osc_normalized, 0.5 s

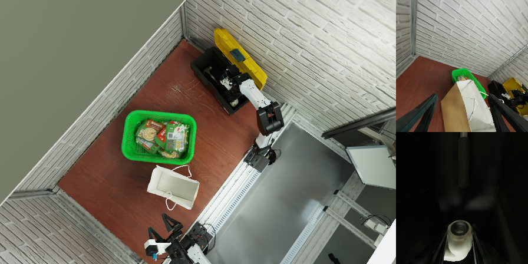R 297 -435 70, 6 6 -100, -25 -97 -7, 39. L 185 258 393, 95 -23 -21, -11 -87 47, 88. Camera 171 26 1443, 11 -14 -98, -78 -62 0

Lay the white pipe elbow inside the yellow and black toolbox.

[-0.004, 0.002, -0.130, -0.004, -0.007, -0.005, 1.00, 0.000, 0.000, 0.000, 0.000, 0.000, 0.000, -1.00]
